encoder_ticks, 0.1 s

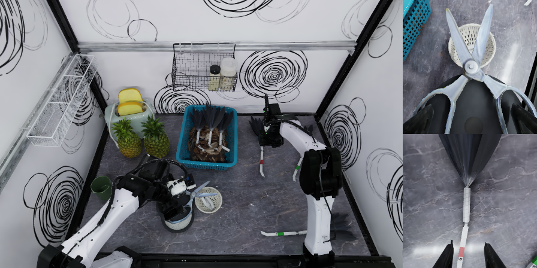R joints 8 127 107 -52 4 11, 502 -242 85, 32 -3 -95, -5 -100 1, 39. L joints -25 66 50 -50 22 41, 209 141 150, 17 -50 -85, -94 -33 1, 94. Camera -123 60 929, 63 0 -78, -1 -100 0
2136,3489,3268,1457,2093,2169,39,1760,2797,2618,1475,2299,2516,94

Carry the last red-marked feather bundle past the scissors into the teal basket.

2134,3564,3339,1458,2098,2184,40,1760,2797,2618,1475,2299,2516,94
